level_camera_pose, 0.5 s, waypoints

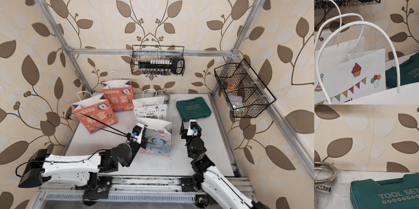R 191 659 398, 4 1 100, 100 -5 -4, 68. L -58 581 325, 43 2 90, 90 8 -43, 3. Camera 891, 0 77 63, 100 0 0
R548665350504501600600495496068 L485645331543502590590508457003

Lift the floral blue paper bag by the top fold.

R544647343502486599600493497060 L483648333535500594593509465000
